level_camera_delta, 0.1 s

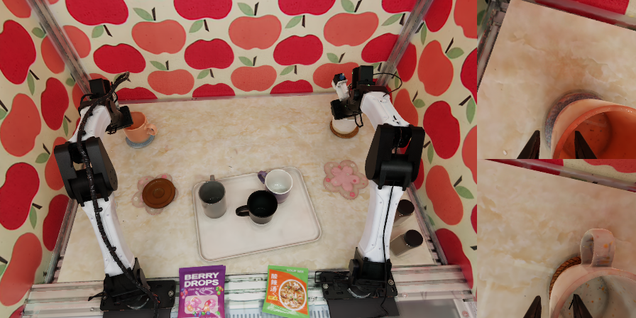R 344 797 717, -9 85 52, 97 -5 26, 28. L -432 804 681, -13 85 51, 95 -5 31, 30. Camera 890, -1 84 54, 100 2 0

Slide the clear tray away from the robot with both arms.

R498506492496501501501 L500504492496500501501
